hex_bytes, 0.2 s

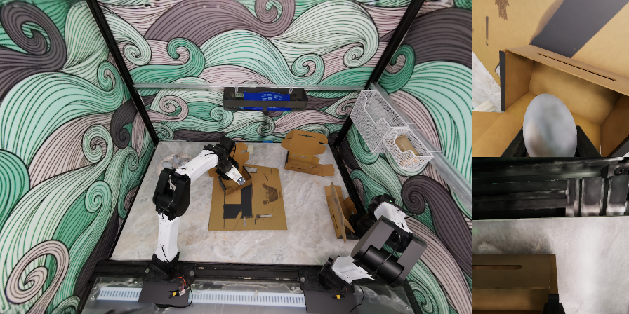R 490 834 282, -1 100 0, -6 0 -100, 6. L -21 786 569, 31 92 24, -69 39 -61, 42. Camera 882, -1 76 65, 100 1 0

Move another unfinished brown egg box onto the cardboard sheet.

800800800800800800FAD8007B48607DF80785D9D7
